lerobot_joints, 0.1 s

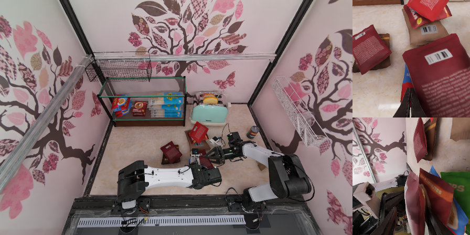R joints 9 85 39 -34 -75 12, 205 -111 129, -9 96 -25, -1 -26 -97, 47. L joints -79 103 75 -52 -40 -73, 169 -29 112, 66 -1 -75, -4 -100 -2, 0. Camera -123 61 883, 64 0 -77, -2 -100 -1
{"right_j1.pos": 8.8, "right_j2.pos": 85.1, "right_j3.pos": 39.0, "right_j4.pos": -34.3, "right_j5.pos": -74.9, "right_j6.pos": 12.2, "right_grip.pos": 51, "left_j1.pos": -79.3, "left_j2.pos": 103.1, "left_j3.pos": 75.2, "left_j4.pos": -52.4, "left_j5.pos": -39.5, "left_j6.pos": -73.4, "left_grip.pos": 0}

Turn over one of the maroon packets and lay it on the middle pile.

{"right_j1.pos": 9.2, "right_j2.pos": 83.7, "right_j3.pos": 37.7, "right_j4.pos": -31.9, "right_j5.pos": -75.9, "right_j6.pos": 13.7, "right_grip.pos": 51, "left_j1.pos": -79.0, "left_j2.pos": 103.4, "left_j3.pos": 75.9, "left_j4.pos": -51.5, "left_j5.pos": -39.4, "left_j6.pos": -73.7, "left_grip.pos": 0}
